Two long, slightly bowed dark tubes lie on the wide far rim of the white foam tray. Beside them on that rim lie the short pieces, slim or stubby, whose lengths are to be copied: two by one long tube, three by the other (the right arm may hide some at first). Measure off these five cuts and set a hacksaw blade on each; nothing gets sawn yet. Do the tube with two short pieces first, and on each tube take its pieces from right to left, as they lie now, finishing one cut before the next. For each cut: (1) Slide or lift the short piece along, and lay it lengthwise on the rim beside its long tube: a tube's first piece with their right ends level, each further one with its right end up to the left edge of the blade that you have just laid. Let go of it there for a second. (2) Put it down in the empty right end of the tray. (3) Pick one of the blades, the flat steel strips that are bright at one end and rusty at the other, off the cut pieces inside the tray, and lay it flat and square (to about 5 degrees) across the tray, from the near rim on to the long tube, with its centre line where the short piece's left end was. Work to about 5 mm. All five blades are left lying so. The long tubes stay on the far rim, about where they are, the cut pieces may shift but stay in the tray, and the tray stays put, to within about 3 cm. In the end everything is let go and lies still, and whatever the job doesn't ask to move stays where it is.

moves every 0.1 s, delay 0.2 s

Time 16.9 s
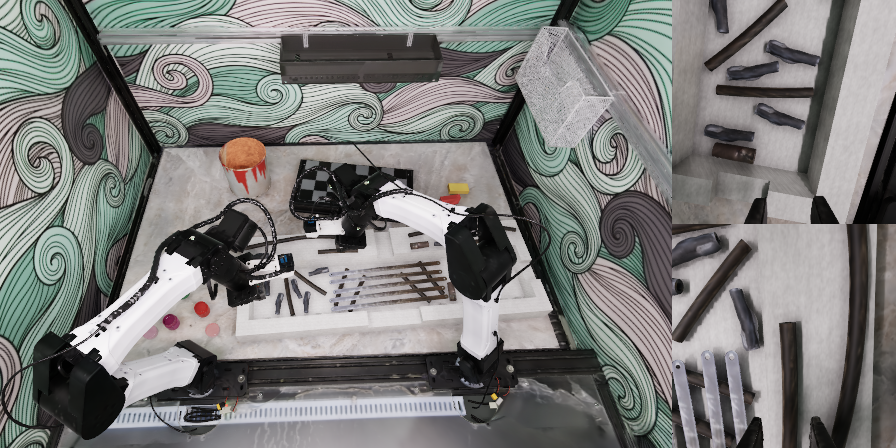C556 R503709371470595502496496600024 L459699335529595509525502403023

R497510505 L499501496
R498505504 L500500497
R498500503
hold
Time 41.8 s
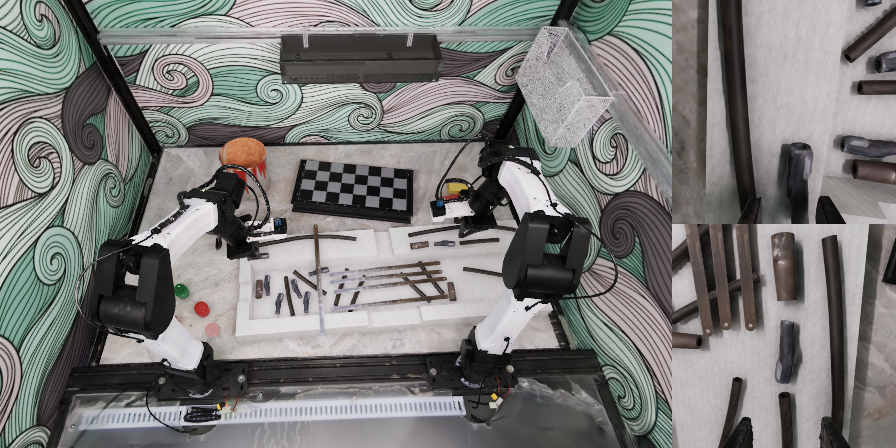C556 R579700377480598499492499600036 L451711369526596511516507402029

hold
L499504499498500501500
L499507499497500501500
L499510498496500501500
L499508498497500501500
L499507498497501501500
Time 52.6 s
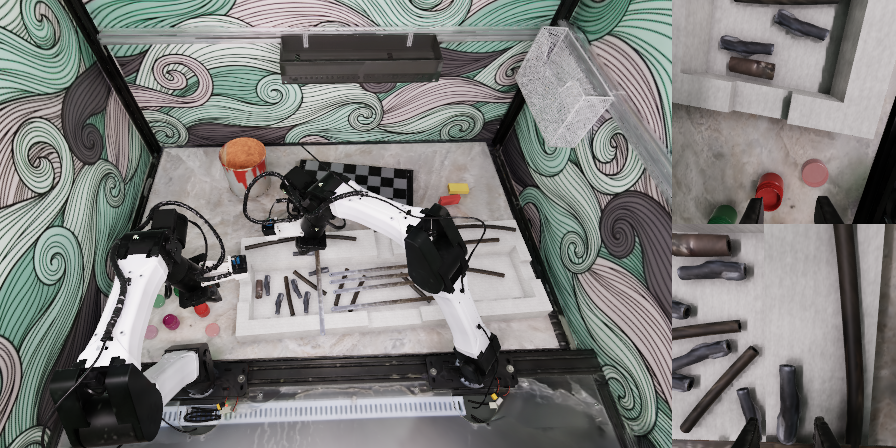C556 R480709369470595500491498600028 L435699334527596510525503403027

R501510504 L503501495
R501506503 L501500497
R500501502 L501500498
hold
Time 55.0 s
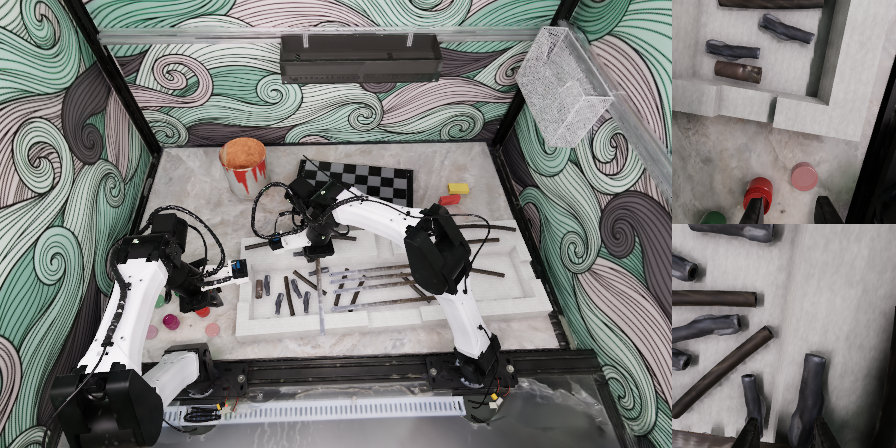C556 R484715367474597498477496597028 L436700332529595508524501403027

R500488495499497503500
R500488495499498503500
R500488495499498503500
R501489496
R501492498
R501497500
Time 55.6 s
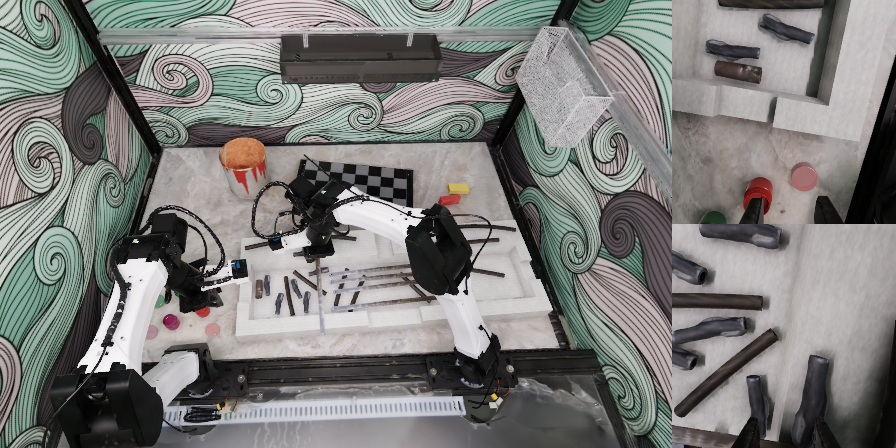C556 R484713366473596497475496597028 L436700332529595508524501403027

hold
R501503501
R501503501
R501503500
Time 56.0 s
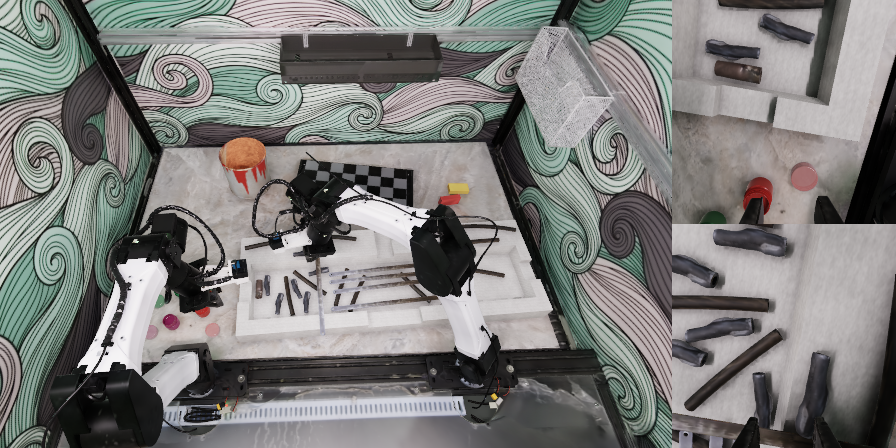C556 R484711365471596496475496597028 L436700332529595508524501403027

R501502500
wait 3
R499500502501503500500
R499499503501506500500
R500497504501512500500
R501495505501518500500
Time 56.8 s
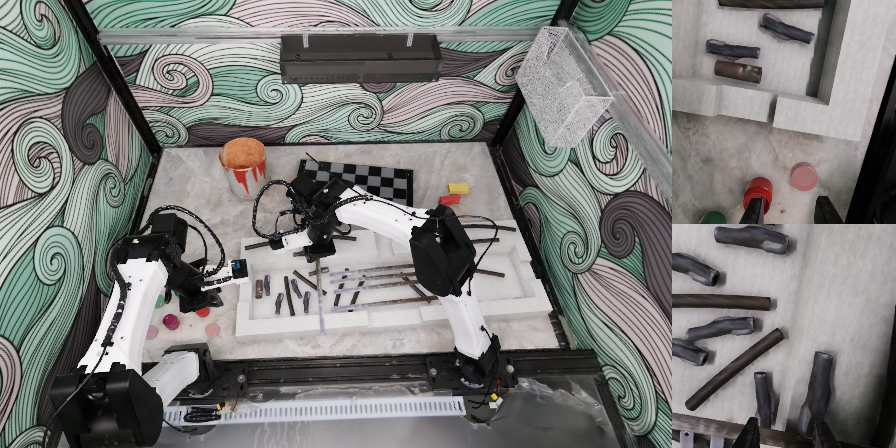C556 R484711365472596496475496597028 L436700332529595508524501403027

R497492509501519500500
R493488513501517501500
R491488512502512501500
R490492513502508501500
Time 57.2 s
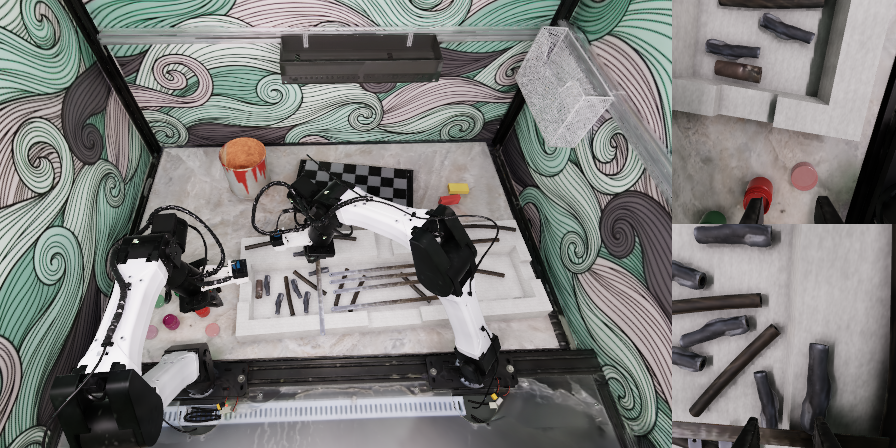C556 R485712366473596498488499599028 L436700332529595508524501403027

R493501510501505499500
R494507509500504499500
R494511510500503498500
R496512508500502498500
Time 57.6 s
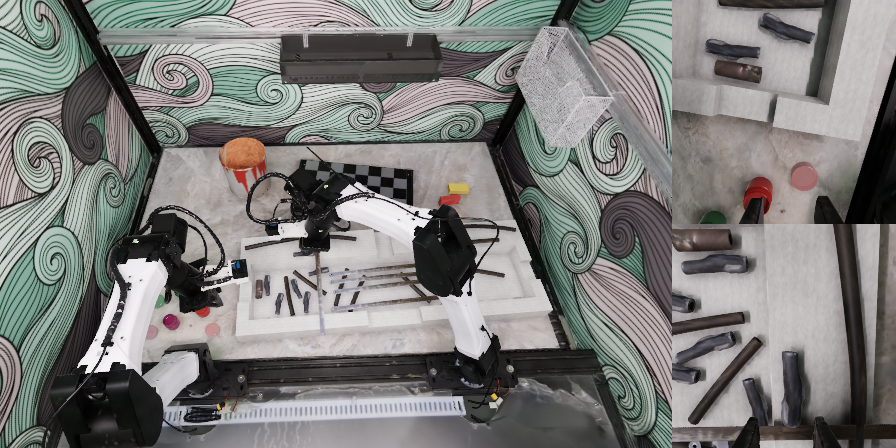C556 R482707368469595502495496600028 L436700332529595508524501403027

R496512508
R498512506
R498511506
R498511506
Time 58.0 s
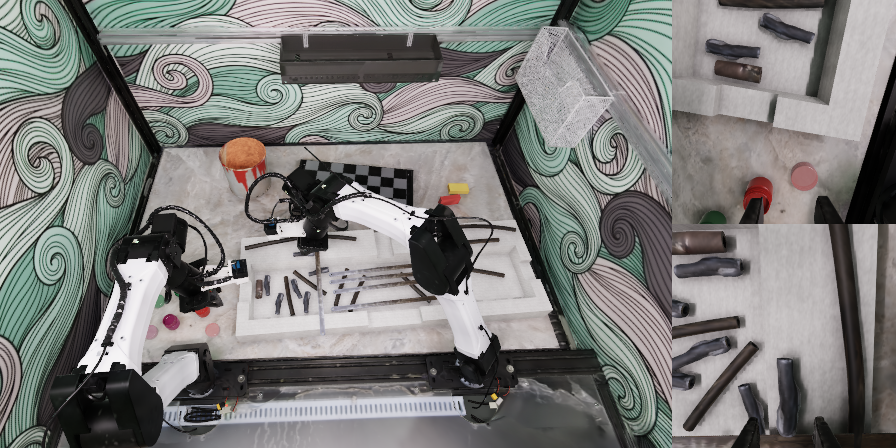C556 R481709369469595502495497600028 L436700332529595508524501403027

R498512505
R498512505
R498510504
R499506504
R499501502
R499498502
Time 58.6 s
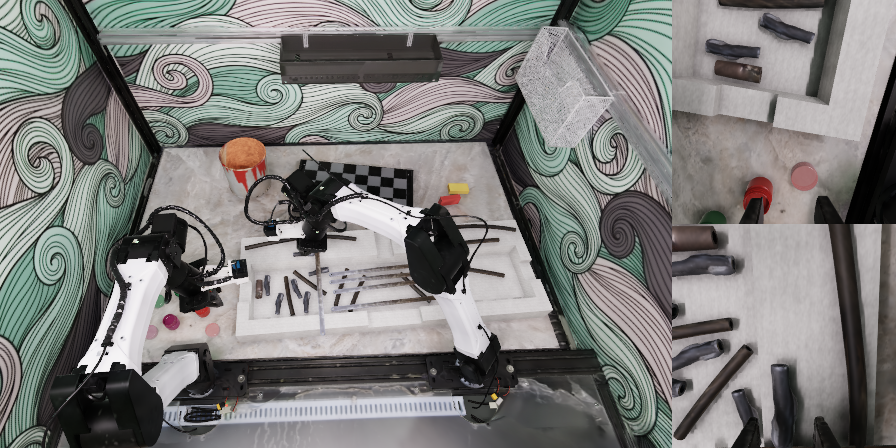C556 R481712370471596502496497600028 L436700332529595508524501403027

R499497501
R499498501
R499497501
R499497501
R499498500
hold
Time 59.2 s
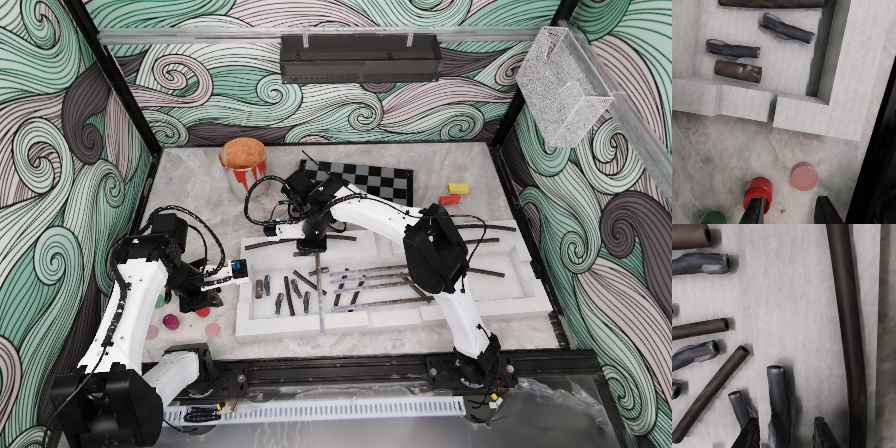C556 R481712370471596503497496600028 L436700332529595508524501403027

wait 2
R501504499499500499500
R501507499498500498500
R501510499498500498500
R502512498498500497500
R503513497497500497500
R503513498497500497500
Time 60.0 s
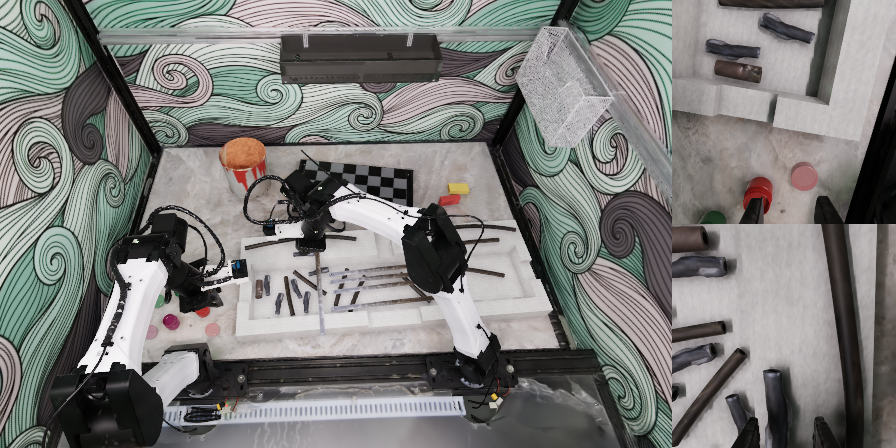C556 R480713371471596502497496600028 L436700332529595508524501403027

R503513498497500497500
R503510497498500497500
R502506497
R502503498
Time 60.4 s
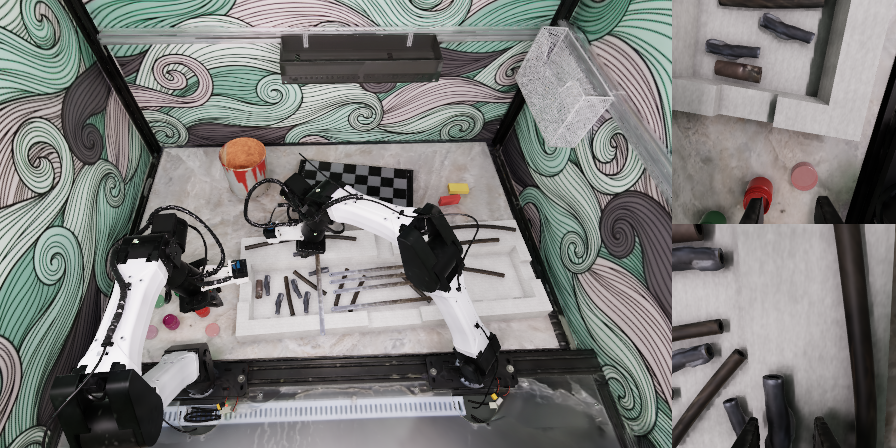C556 R480716371473596501497498600028 L436700332529595508524501403027

R502503498
R502503498
R502503498
R502503498
R502503498
R501502499
hold
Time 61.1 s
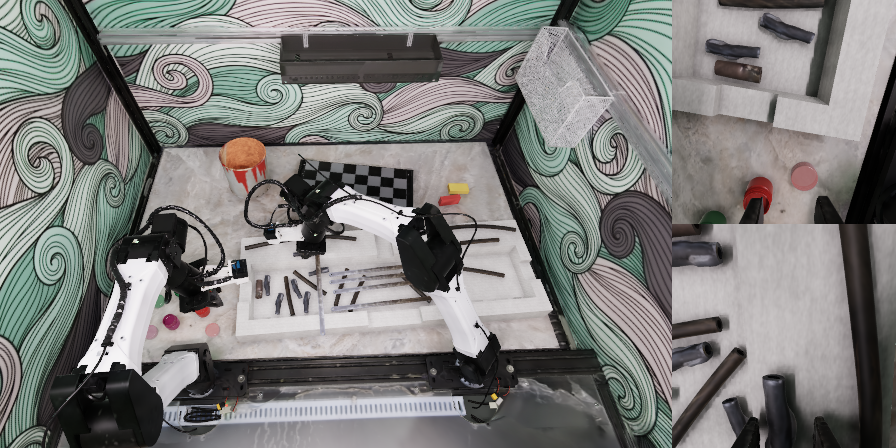C556 R481716371474597500497499600028 L436700332529595508524501403027

hold
hold
hold
hold
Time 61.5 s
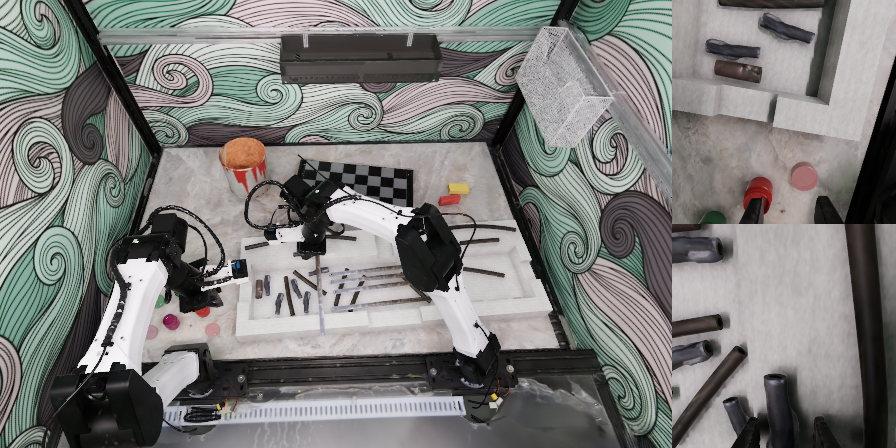C556 R481717370475597500497499600028 L436700332529595508524501403027

R500500500500500501478
R500500500500500500478
R500500500500500500491
R500500500500500500495
R500500500500500500495
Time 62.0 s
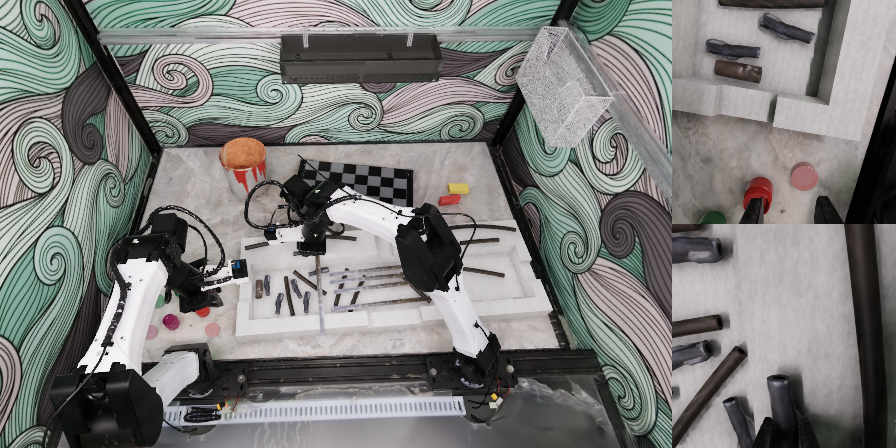C556 R481717370475597500497499600012 L436700332529595508524501403027

R500500500500500500495
R493488506503500504490
R485476513505500507490
R483472515506500508490
R490475509504500505490
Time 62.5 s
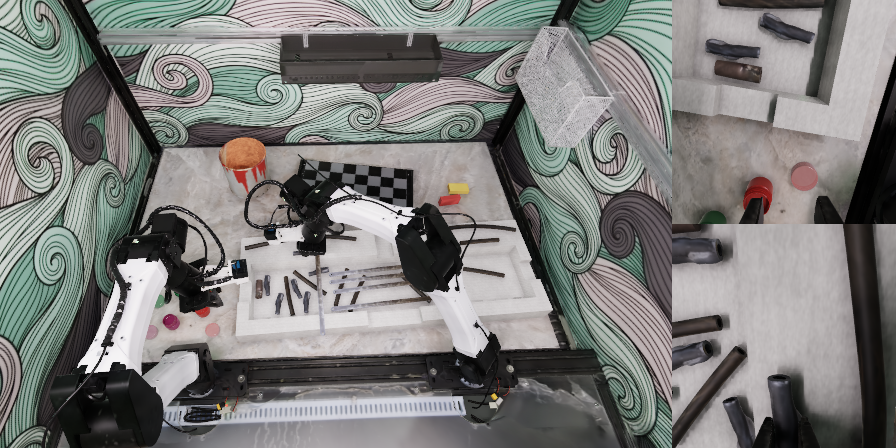C556 R480716371474597501497498600012 L436700332529595508524501403027

R501484499499500500490
R507478497498500499490 L505501503501500500494
R506467499 L510501507503500501494
R516469499501501502490 L524503508503500501500
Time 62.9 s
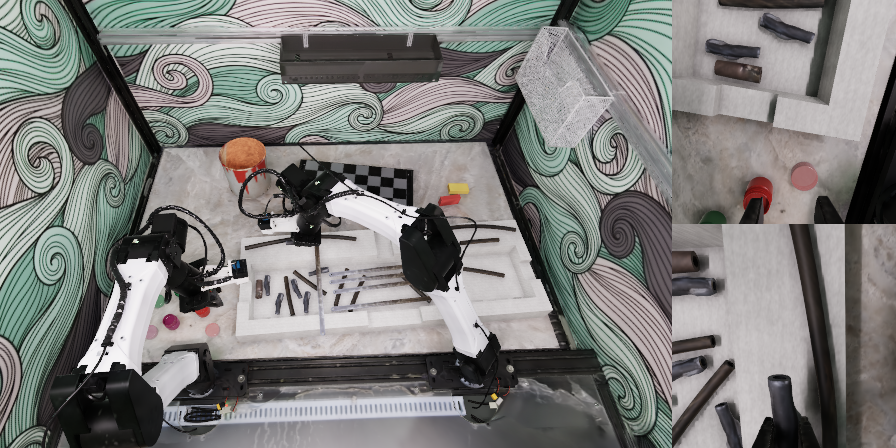C556 R477709374469595505497494600012 L436700332529595508524501403026

R527476498501502503490 L534504509503500500500
R529485496 L528503508503498500500
R531482499502501504490 L526502509502495499500
R532482497504500505490 L527503509502494500500
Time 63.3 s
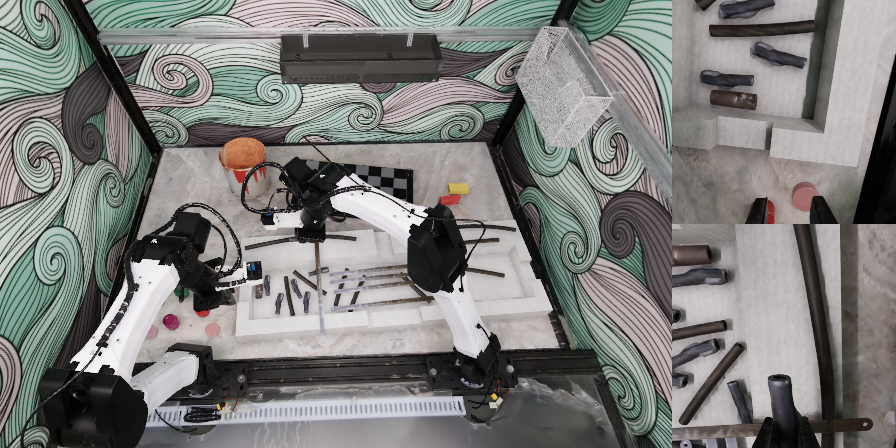C556 R482704373471596504499496600012 L445700333529596507517502402022

R539486492503500504490 L533504508501496500500
R526485496503499505490 L523503508501496500500
R525486498503499506490 L522502509501494499500
R527489496503499505490 L524501509502495499500
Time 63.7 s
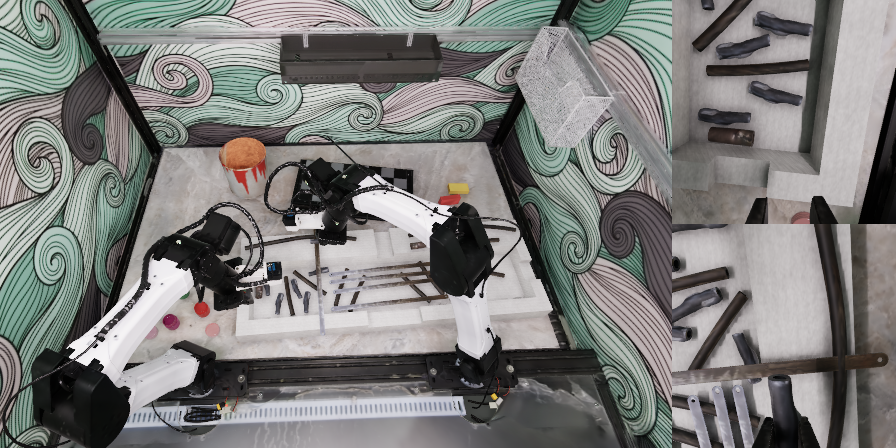C556 R494703371473596504503497600012 L454702333529596507516503401022

R538493490501499504490 L532501508502497499500
R529489493502499504490 L526499508503497499500
R528488494502498505490 L527497511503497498500
R529491492502498505490 L531495512504497497500
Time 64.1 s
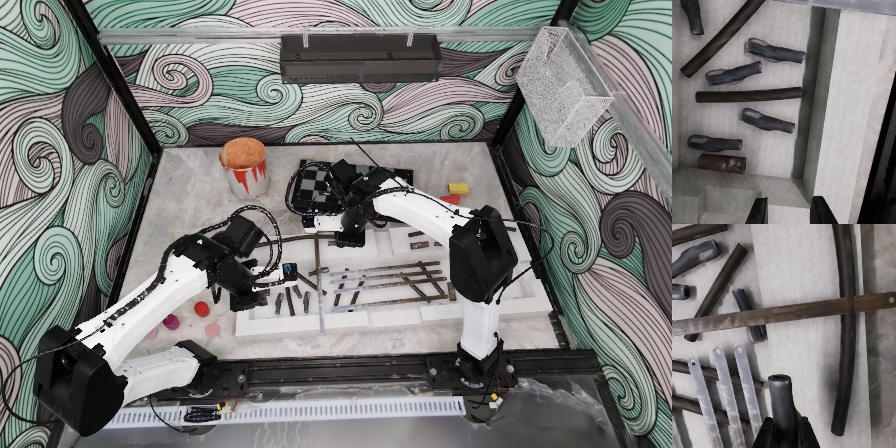C556 R505704370474596504505497600012 L461704333527596506517501402022

R538494488501498504490 L537496512504498497500
R529493492502499503490 L530495512504498497500
R528492492502498504490 L530494512504497497500
R530494491501498504490 L532494512504498497500
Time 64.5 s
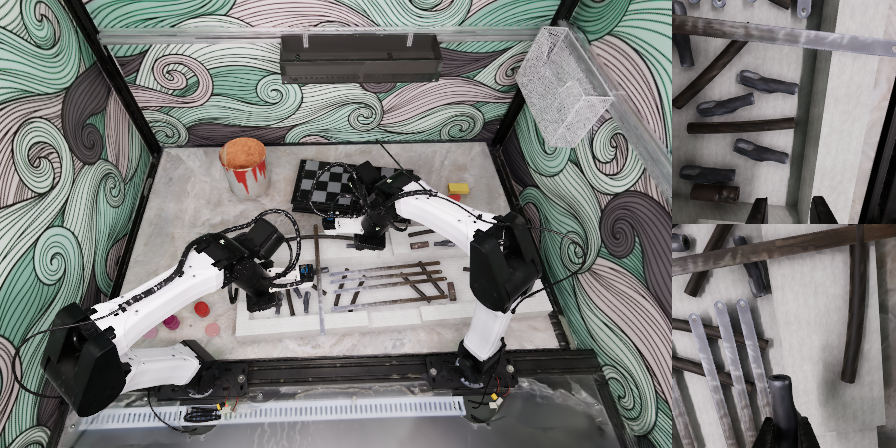C556 R515704368474596503507498600012 L468705333527596505517500401022

R538497486500498503490 L538495510503499498500
R530495490501498503490 L530495510503499498500
R529495488501498503490 L530495511504498497500
R531496487500497503490 L532496510504499497500
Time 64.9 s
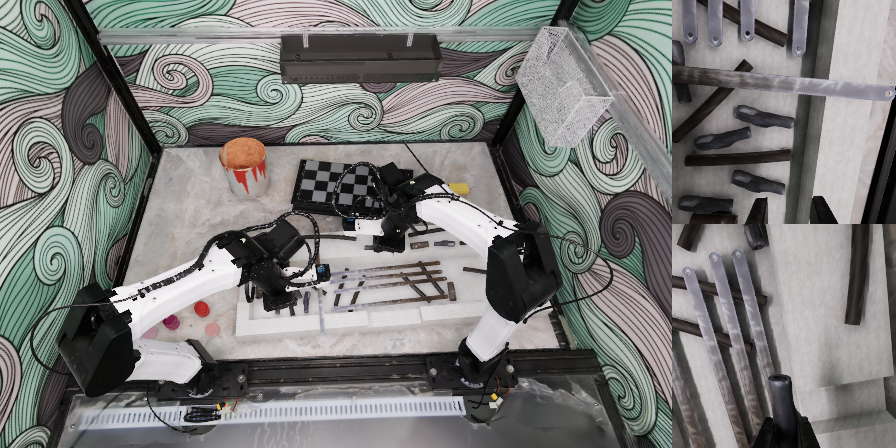C556 R528705367474596504510498599012 L478706334526596504516500401022

R538498484499498502490 L538497509503500497500
R529496488500498502490 L531496509503499497500
R529497485500497502490 L531496510503499497500
R531499484500497502490 L533495509503499498500
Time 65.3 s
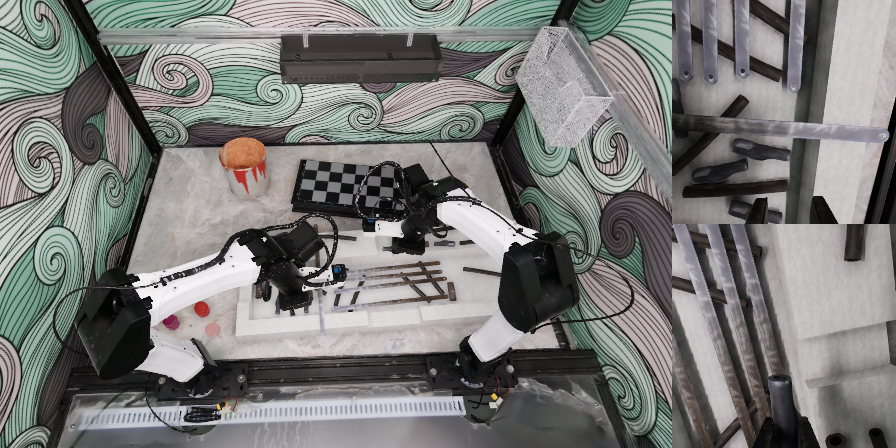C556 R539705366474596505513498599012 L486707334526597504515500401022

R539500481499498502490 L540497509503500498500
R529499485499498502490 L531497508503500498500
R527498485499496503490 L530497508503499498500
R529500484499496503490 L531497508503499498500
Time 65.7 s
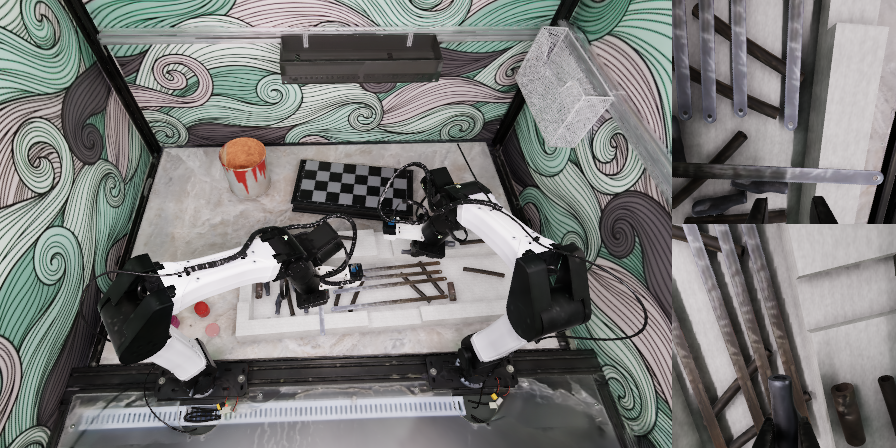C556 R551706364475597505516499599012 L494708335526597503514500401022

R537501481499497502490 L538498507503500498500
R526499483500497502490 L529499506502500498500
R524499483500496502490 L529499506
R528500483500496502490 L532498507502500498500
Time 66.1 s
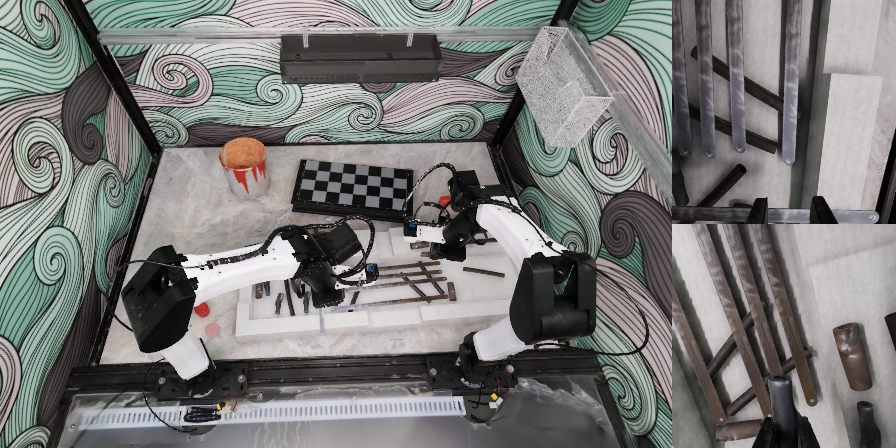C556 R563706362476597505518500598012 L502709336525597503513500401022

R537502482499498502490 L539498507
R526500484499497502490 L530499505
R524500485500495502490 L527500505
R526502485500495501490 L529500505502500500500
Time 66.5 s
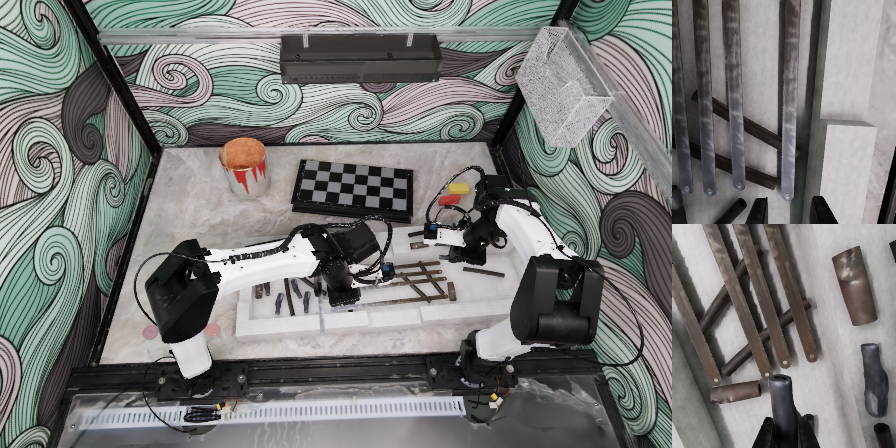C556 R574707360476597506521499598012 L511709337526597503513500401022

R536503485500497501490 L537500506
R525503486500497501490 L528501504
R523510489500495501490 L528503503501501500500
R525515492501495500490 L533504505501501499500
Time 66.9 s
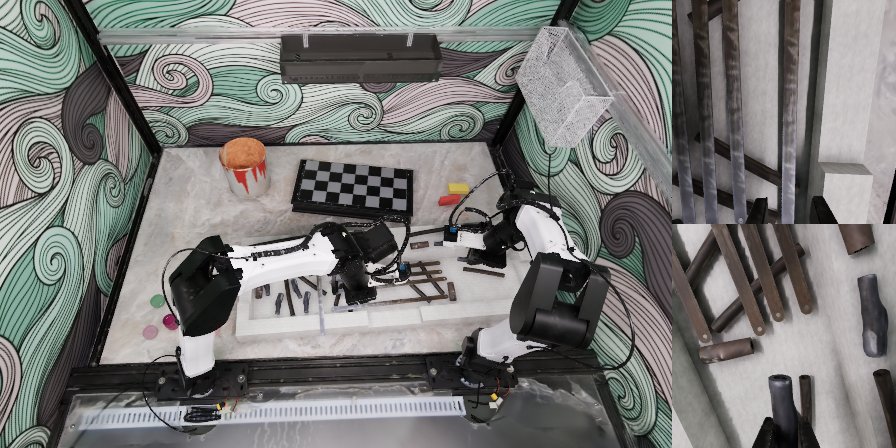C556 R586707359477597508522498597012 L520710338526596503512500401022

R523517494501496500490 L534503506
R515525496501497499490 L528509504502500498500
R505528498502495499490 L519512503502500498500
R502531498502496500490 L518513504503500497500
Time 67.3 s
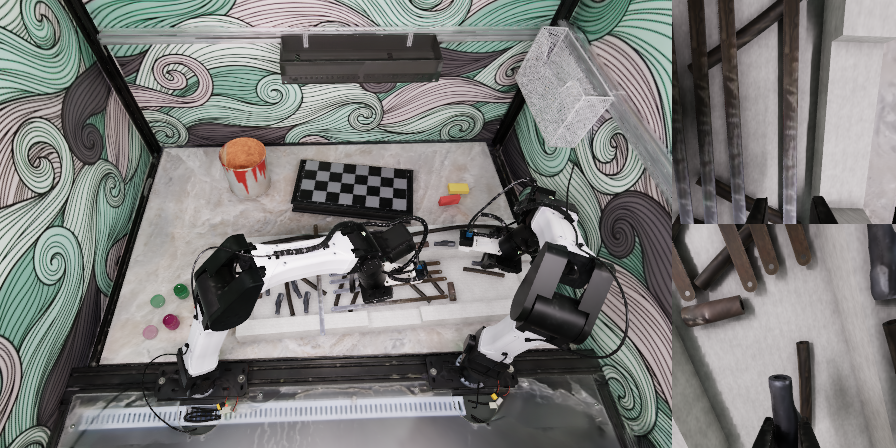C556 R594711358477597508523497597012 L529712339527596503510500401022

R502521499502497499490 L517509505503500497500
R501517498501498500490 L513510505503500497500
R500514497 L510512504502500498500
R498517493 L509514504
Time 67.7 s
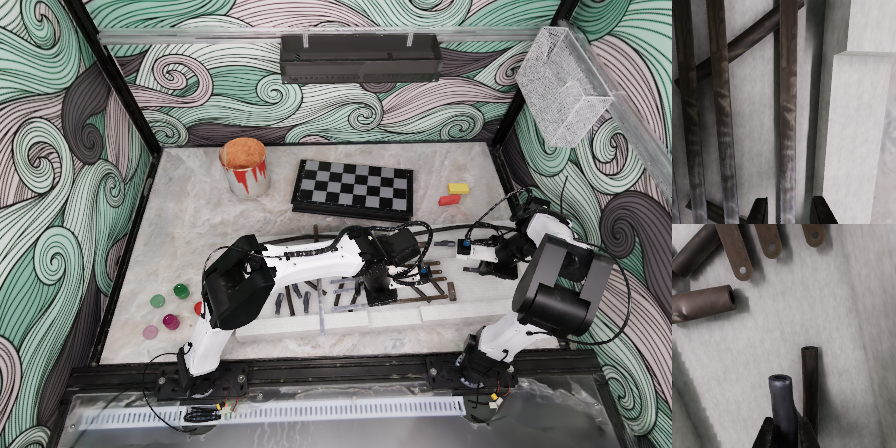C556 R595719358477597508520496598012 L531715339527596503510500401022

R497516492 L506517502
R497513492499498501490 L503518501
R498509494 L503514502
R497508492498498502490 L503512501
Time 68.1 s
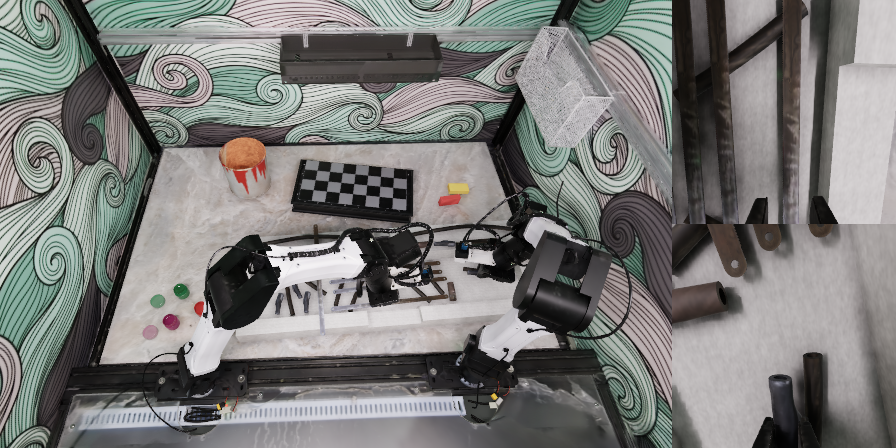C556 R595723358477597508520496598012 L533717339528596504510501401022

R496507490497499502490 L502513501501500500500
R495508488496499502490 L500515500500500502500
R495506488496499502490 L501513500
R496505489497499502490 L502510501
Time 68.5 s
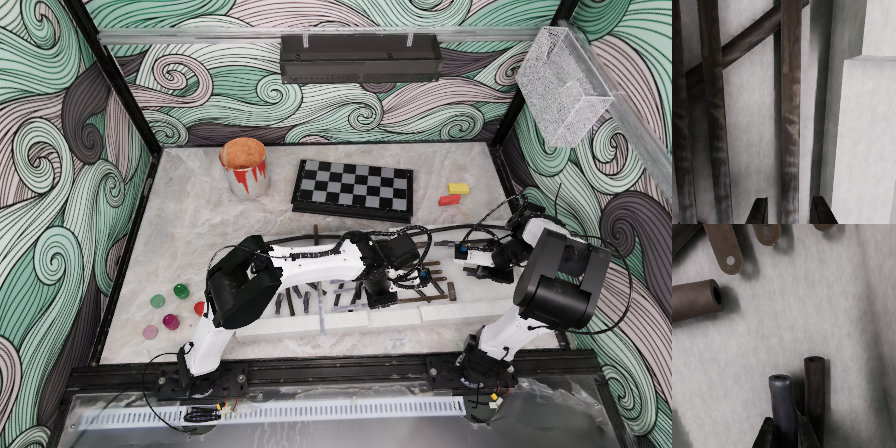C556 R595725358477597508519496598012 L532719339528596504510501401022

R496504490498499502490 L502508501
R496503490 L503506501
R496503491 L503506501
R497502491 L503506501
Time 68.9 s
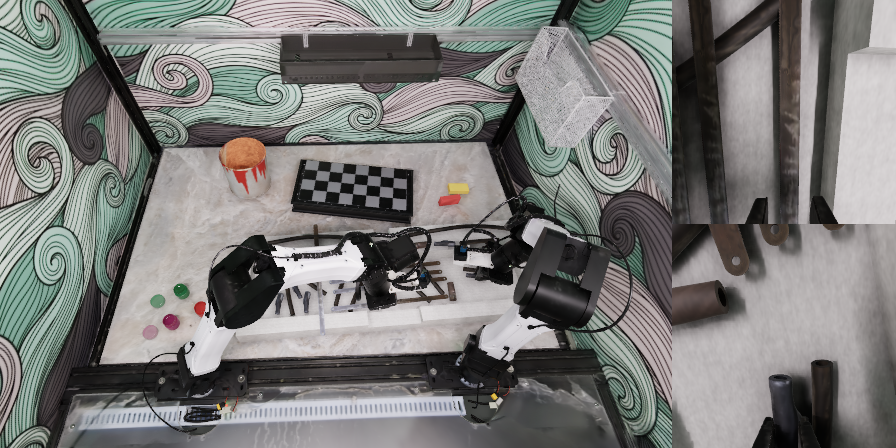C556 R594726357477597507519498598012 L532721339527596503510500401022

R497501493 L503505501
R498500496 L503503501
R498499498 L503500501
R498499498 L502499501
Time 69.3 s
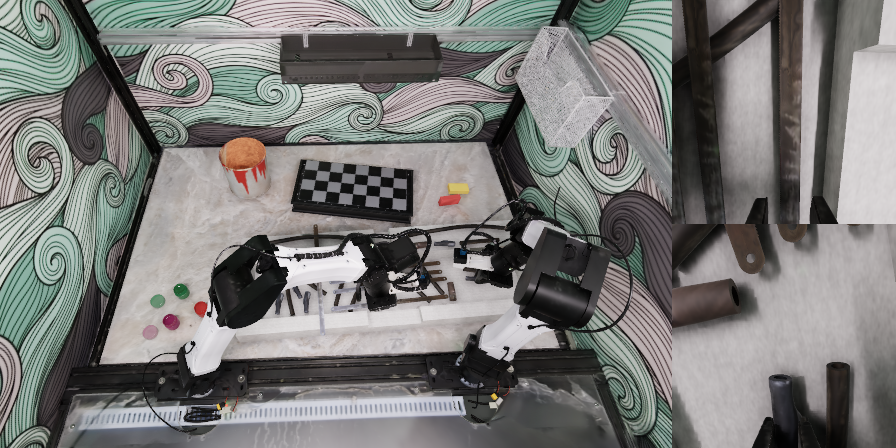C556 R594727355476597505519499598012 L532723339526597503510500401022

R498499498
R498498499
R499498500
R499498501
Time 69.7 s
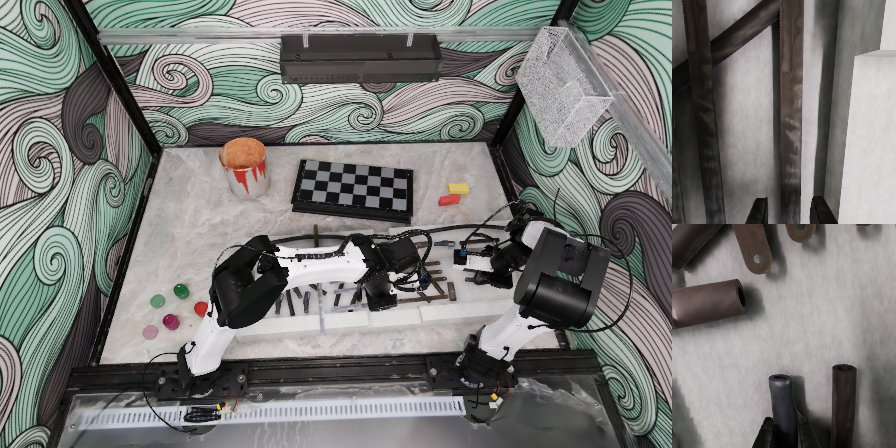C556 R594727355476597505518500598012 L532723339526596504510501400022

R499498501
R500498501
hold
hold
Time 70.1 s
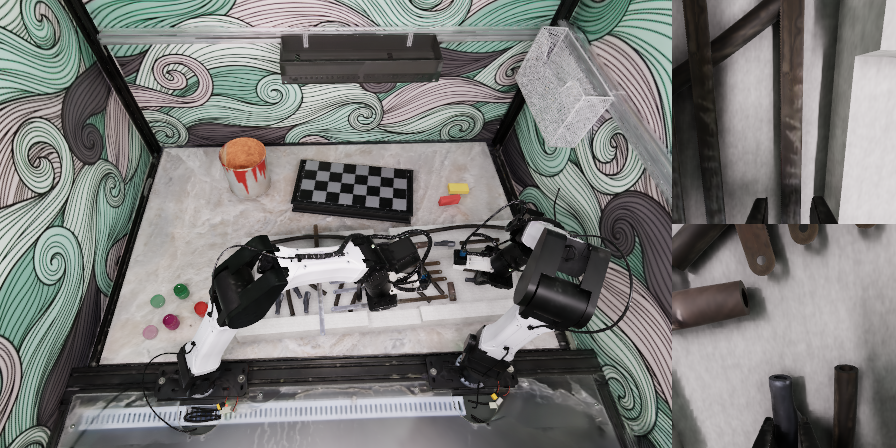C556 R594727354475597505518500598012 L532723339526596504510501401022

hold
R500500501500500500514
R500500501500500500511
R500500501500500500509
hold
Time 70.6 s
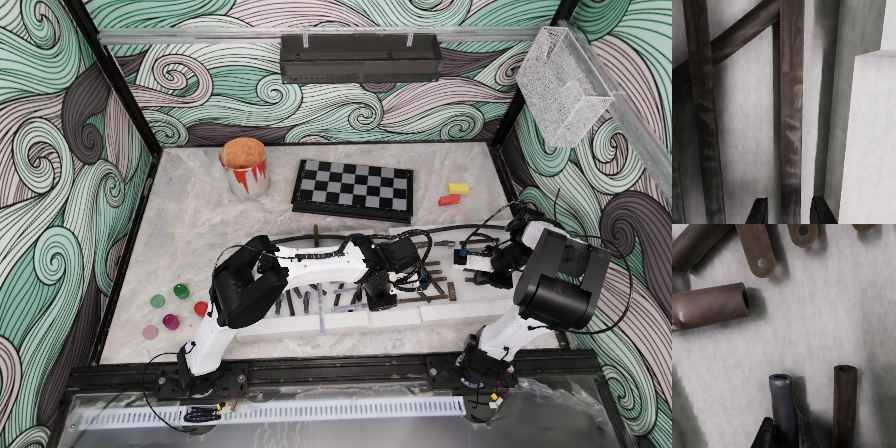C556 R593727354475597505518500598018 L532723339526596504510501401022

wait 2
L499503500
L498506499500500501500
L498509499499500502500
L497510499
L497511499499500503500
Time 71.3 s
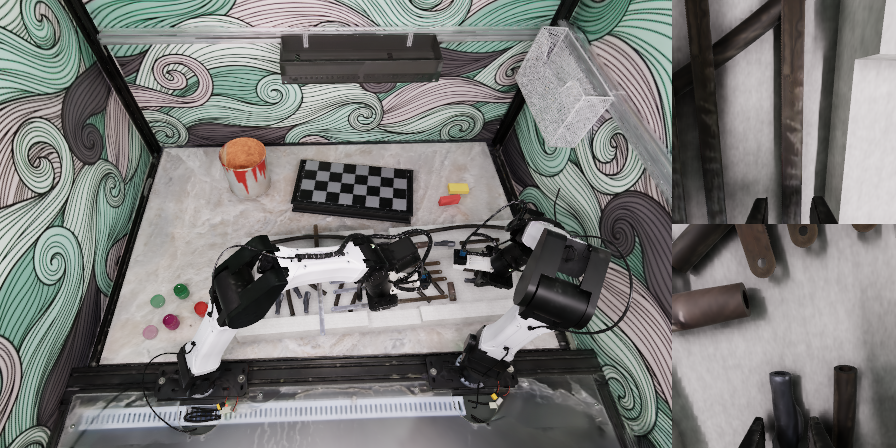C556 R593727354475597505518500598023 L533723339526596504510501401022

L497510499
L497508499
L498505499
L498504499
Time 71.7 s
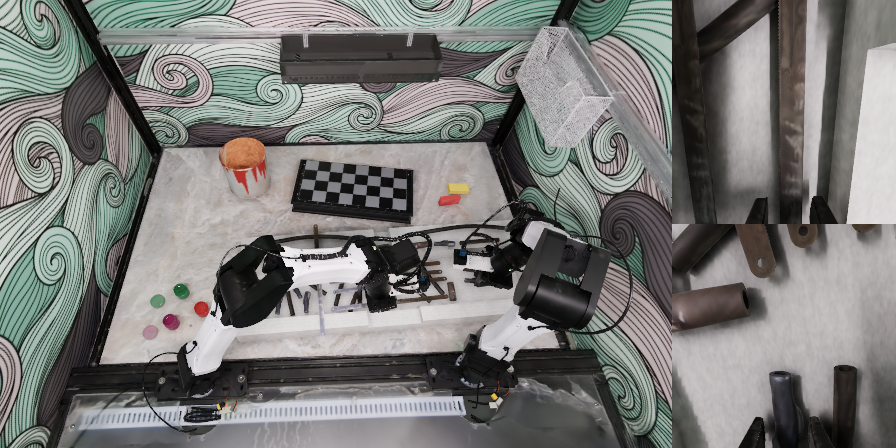C556 R593727354475597505518500598023 L532726339524597503510500401022

L497504499
L497504499
L497504498
L496505498
L496505498
L497504498
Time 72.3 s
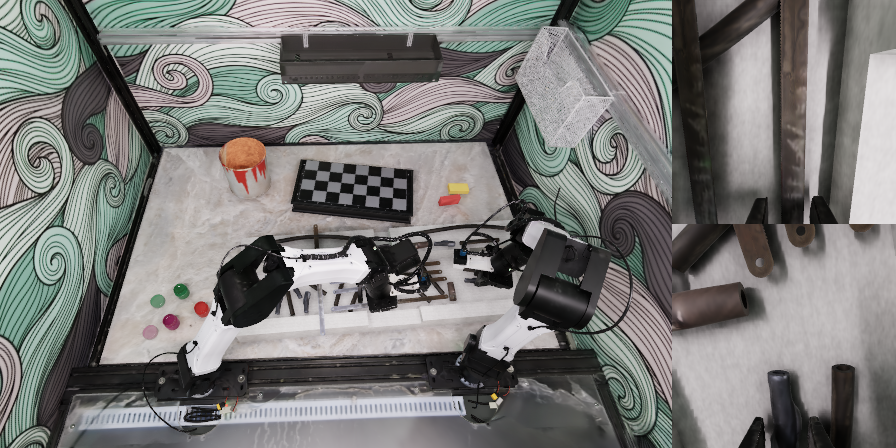C556 R594727355475597505518500598023 L532726339525597503510501401022

L498501499
hold
hold
hold
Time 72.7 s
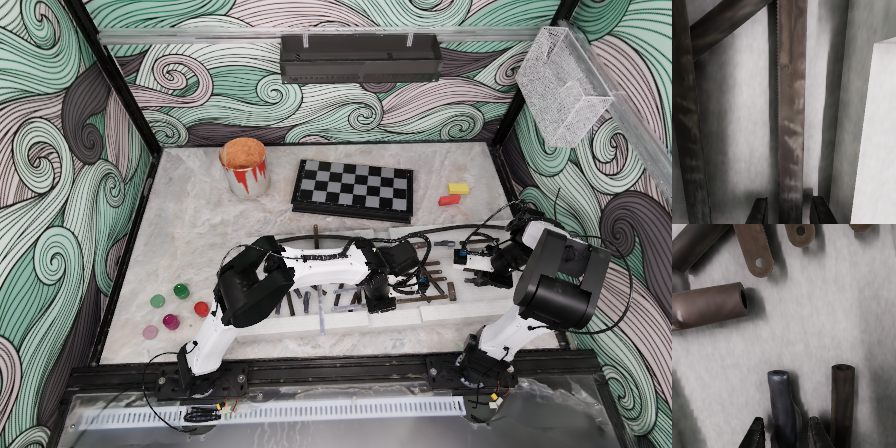C556 R594727355475597505518500598023 L532727339524597503510500401022

hold
hold
L500500500500500501484
L500499500500500501484
L500499500500500501494
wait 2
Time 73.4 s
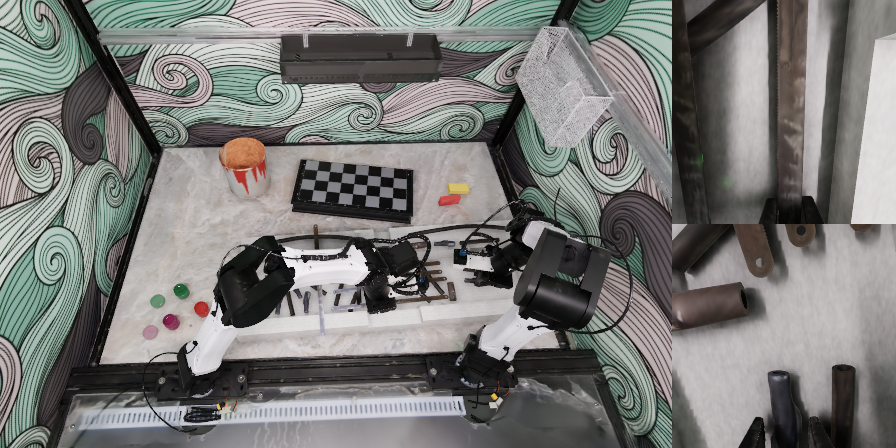C556 R593727355475597505518500598023 L531727339524597503510501401011

hold
L502492501
L503485501
L502484500
L500485500
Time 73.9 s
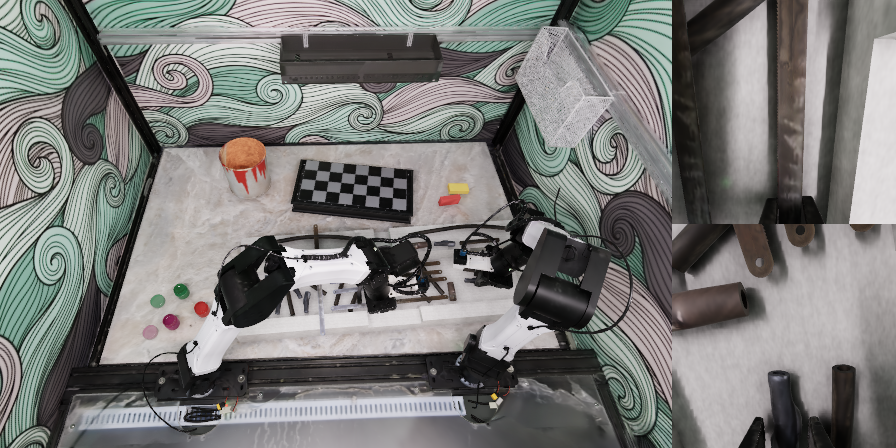C556 R593727355475597505518500598022 L531726339522597503510500401011

L498490499
L499490500
L502490501501500497490
L503489502501500497490
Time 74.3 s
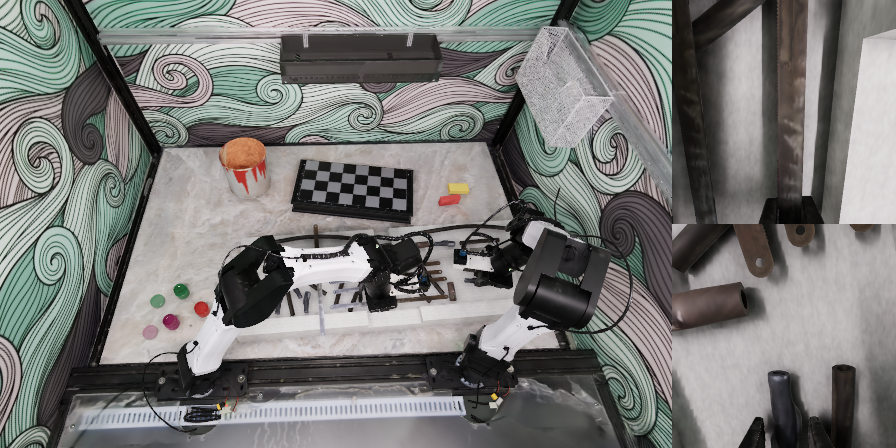C556 R593727355475597505518500598022 L531725339521598502510500400011

L503489502501500496490
L503489502501500496490
L503490502501500496490
L503490502501500496490
L503491502501500497490
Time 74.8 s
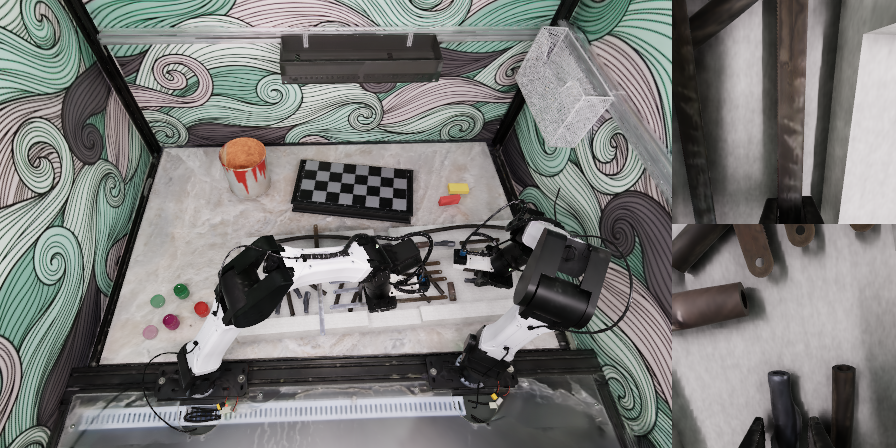C556 R593727355475597505518500598022 L531725338520598502510500400011

L502495501
hold
hold
hold
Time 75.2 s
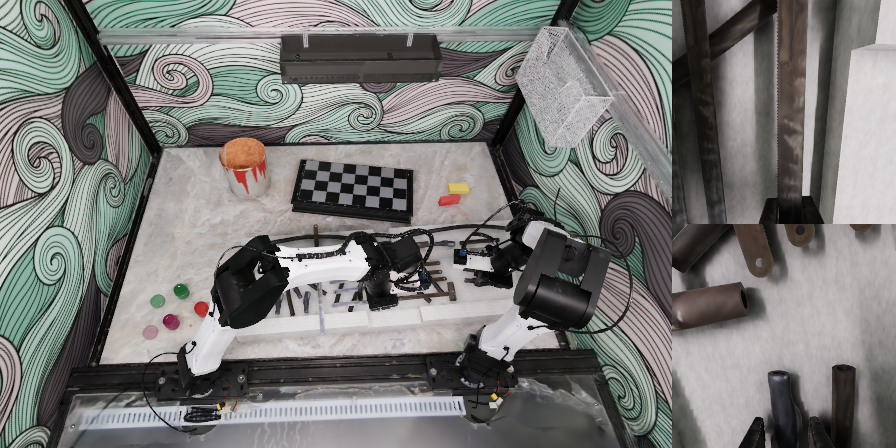C556 R593727355475597505518500598022 L532722339523597503510501400011

L499502499
L499502499
L499502499
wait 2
R497489494497500501500 L495495498499500502490
R494478487494500503500 L491489498498500504490
R494458488495500502500 L492472499499499504490
R496443490497500501500 L496454500
R499444498501500499500 L498449505502494497490
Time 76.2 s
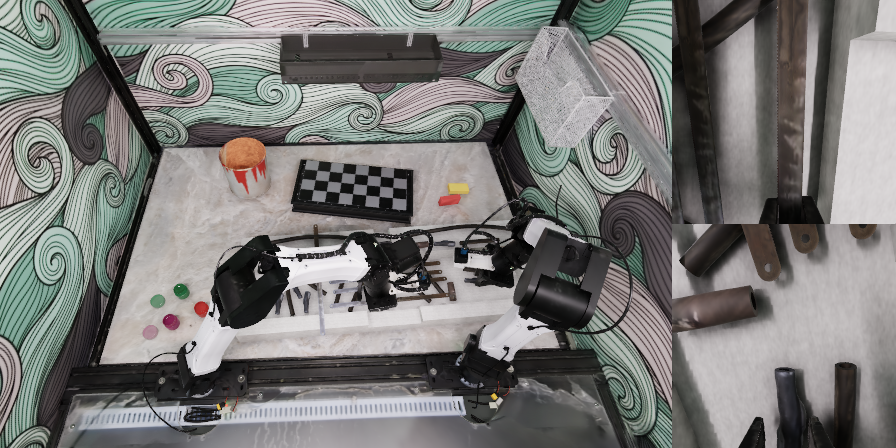C556 R593724354474596502518503598022 L530722338521598502510500400011

R502455502503500498500 L493454508504489495490
R499476498500500499514 L480473509503482497490
R499489496498499499514 L473489512502476499490
R499494499498498498507 L466501513501472501490
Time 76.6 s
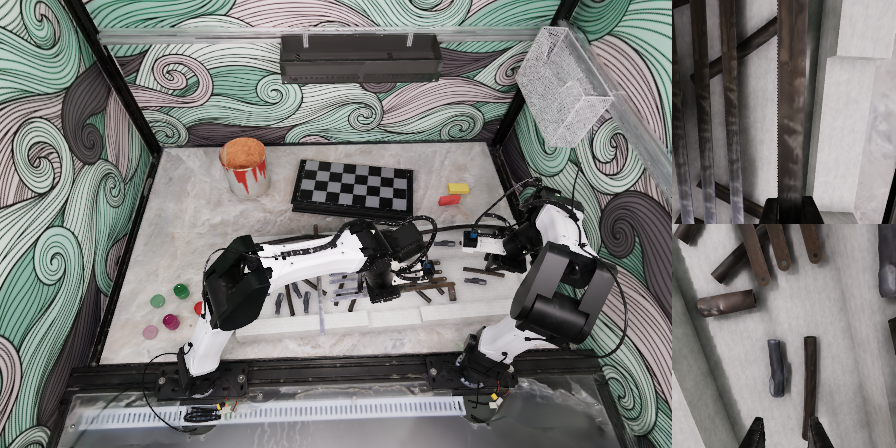C556 R594708356476597506518499598025 L531708339525597504514500401011

R501495504499497497500 L467503514502471501490
R502496509499496496500 L469500514503470500490
R503499510499495495500 L471496514504470498490
R504500510498495495500 L471496515504469498490
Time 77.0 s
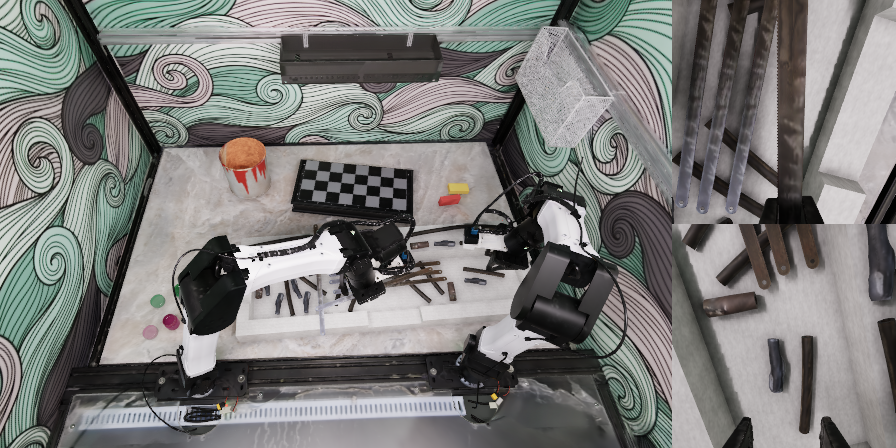C556 R594705357476597505517499599036 L519708339522597509537500407011

R505499509499495495500 L470497515503469498490
R505498510499495495500 L469498516503469499490
R504498510499495495500 L468499515503469499490
R504499510499494494500 L467499514503469500490
